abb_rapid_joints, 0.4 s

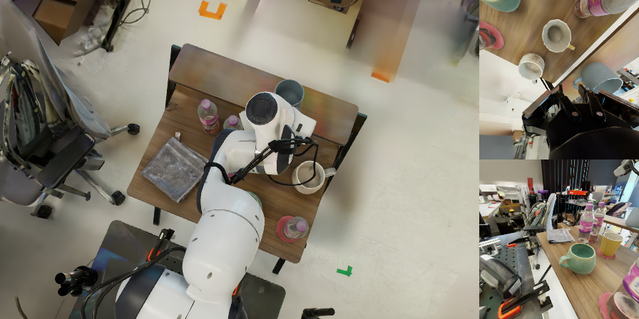R joints -14 40 11 -89 -32 145 67, 779 -95 227, 31 -23 -92, 75 66 9, 44. Camera 391 -90 1264, 22 10 -97, 40 -91 0
MoveAbsJ [-13.7,39.7,10.6,-88.9,-32.4,144.9,67.5], vmax, fine, tool0;
g_MoveTo 44.2;

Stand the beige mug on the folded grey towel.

MoveAbsJ [-16.5,40.8,9.8,-91.6,-28.6,145.1,69.3], vmax, fine, tool0;
g_MoveTo 43.6;
